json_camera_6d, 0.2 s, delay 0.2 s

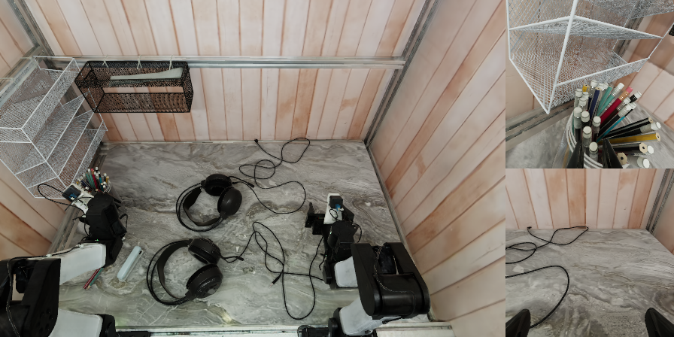R 234 121 911, 3 -63 77, 100 2 -3, 94. L -487 82 865, -65 -47 61, 68 -71 17, 16. Camera 889, 1 -63 -78
{"right": {"position": [0.234, 0.121, 0.911], "rotation": [-0.001, -0.773, -0.634, 0.999, 0.020, -0.026], "gripper": 0.094}, "left": {"position": [-0.487, 0.082, 0.865], "rotation": [-0.353, -0.522, -0.777, 0.678, -0.715, 0.172], "gripper": 0.016}}

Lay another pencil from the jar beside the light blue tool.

{"right": {"position": [0.234, 0.121, 0.911], "rotation": [0.000, -0.773, -0.635, 0.999, 0.020, -0.025], "gripper": 0.094}, "left": {"position": [-0.487, 0.082, 0.865], "rotation": [-0.352, -0.522, -0.777, 0.677, -0.716, 0.174], "gripper": 0.003}}
